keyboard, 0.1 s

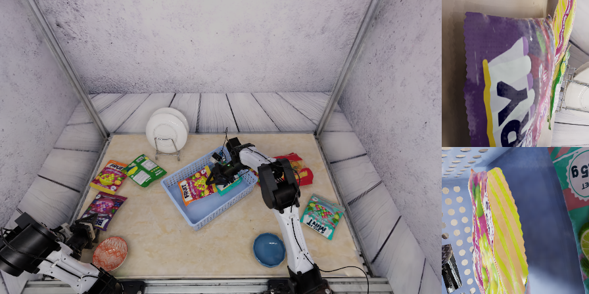R -54 835 535, -78 59 -21, 57 81 16, 15. L -501 864 376, 13 40 91, 3 -92 40, 45. Camera 893, -1 75 66, 100 1 0

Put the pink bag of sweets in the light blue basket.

R> x15
